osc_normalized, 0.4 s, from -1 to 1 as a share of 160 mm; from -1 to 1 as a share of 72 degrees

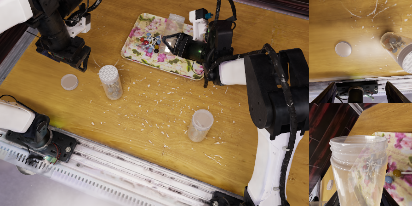R 408 49 85, 32 89 -32, 53 -45 -72, 55. L 194 267 152, -1 -2 -100, -9 -100 2, 72. Camera -97 -81 735, 40 15 -91, 34 -94 0

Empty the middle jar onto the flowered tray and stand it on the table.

[0.152, -0.243, 0.004, -0.009, -0.089, -0.031, 0.69, -0.012, -0.235, 0.080, -0.004, -0.007, -0.116, -0.57]
